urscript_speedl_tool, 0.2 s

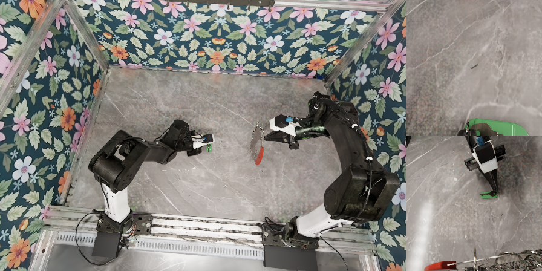R 233 679 293, -81 58 1, 2 1 100, 1. L 15 864 350, 76 58 30, 17 26 -95, 3. Camera 884, 0 91 41, 100 0 0

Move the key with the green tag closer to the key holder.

speedl(in_tool([0.000, 0.000, 0.000, 0.00, 0.00, 0.00]), a=5) # right
rq_move(255) # right
speedl(in_tool([0.001, 0.001, 0.002, -0.01, -0.02, 0.00]), a=5) # left
rq_move(255) # left
